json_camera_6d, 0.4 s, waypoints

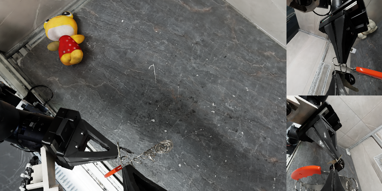R -21 126 372, -50 -75 44, 59 -67 -46, 1. L -56 91 380, 97 23 -11, -4 57 82, 2. Camera 750, 0 -26 -97
{"right": {"position": [-0.021, 0.126, 0.372], "rotation": [-0.634, -0.023, -0.773, 0.586, -0.666, -0.462], "gripper": 0.001}, "left": {"position": [-0.056, 0.091, 0.380], "rotation": [-0.250, 0.786, -0.565, -0.044, 0.574, 0.818], "gripper": 0.002}}

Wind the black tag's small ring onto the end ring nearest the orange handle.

{"right": {"position": [-0.019, 0.123, 0.368], "rotation": [-0.643, -0.028, -0.765, 0.587, -0.660, -0.470], "gripper": 0.000}, "left": {"position": [-0.054, 0.095, 0.393], "rotation": [-0.241, 0.784, -0.572, -0.049, 0.579, 0.814], "gripper": 0.000}}
